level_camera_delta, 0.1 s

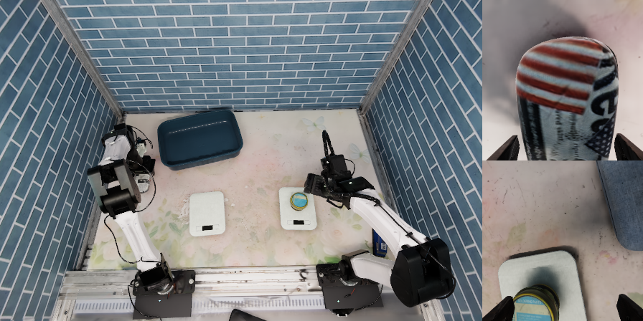R 268 875 407, -9 89 45, 96 20 -20, 83. L -417 954 510, 0 100 0, 100 0 3, 76. Camera 980, -1 86 51, 100 1 0

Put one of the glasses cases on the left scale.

R529497525502486491501 L500503499499500500491
